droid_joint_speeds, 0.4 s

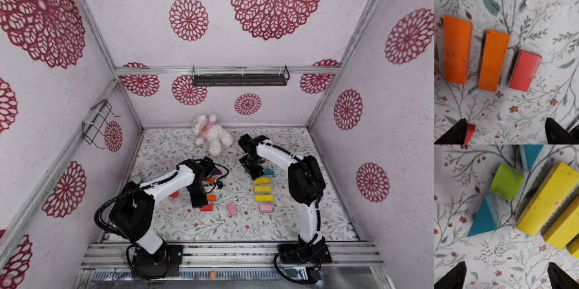R joints 28 120 96 -65 1 91, 360 -113 72, 4 -1 -100, -89 -46 -4, 84. L joints -36 93 64 -62 1 38, 219 144 85, 0 0 -100, -97 -26 0, 83. Camera -128 52 887, 64 0 -77, -1 -100 -1

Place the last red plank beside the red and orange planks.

[0.29, -0.16, -0.24, 0.03, 0.00, -1.46, 0.09, 0.48, -0.04, -0.07, 0.03, -0.01, -0.42, 0.10]
